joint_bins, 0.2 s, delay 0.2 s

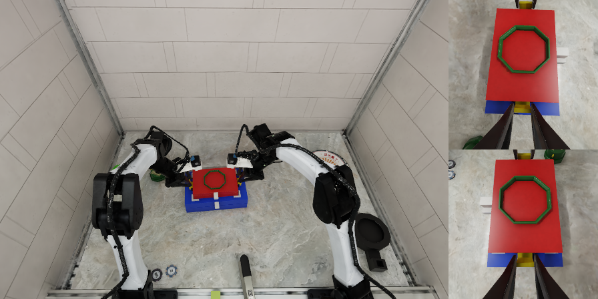R joints 26 128 112 -59 -33 -64, 401 -8 110, -5 58 -82, 100 8 -1, 26. L joints -1 113 87 -60 35 80, 384 192 109, 5 -58 -81, -99 -11 2, 26. Camera -122 66 886, 65 -1 -76, -1 -100 1

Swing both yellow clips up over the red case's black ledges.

128 128 128 128 127 128 68 128 128 128 127 128 128 68
